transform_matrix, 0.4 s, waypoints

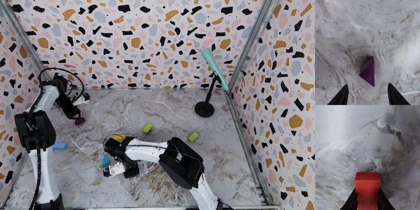R 195 32 16, 1 0 -100, 96 30 0, 29. L 489 350 73, 12 -14 -98, -78 -62 -1, 57. Camera -129 -63 897, 64 -3 -77, -2 -100 3
right matrix: -0.295 0.955 0.006 0.195 0.955 0.296 -0.004 0.032 -0.005 0.004 -1.000 0.016; gripper: 0.029
left matrix: 0.610 -0.784 0.115 0.489 -0.772 -0.621 -0.136 0.350 0.178 -0.006 -0.984 0.073; gripper: 0.057

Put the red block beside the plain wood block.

right matrix: -0.295 0.955 0.016 0.212 0.956 0.295 0.006 0.036 0.001 0.018 -1.000 0.063; gripper: 0.022
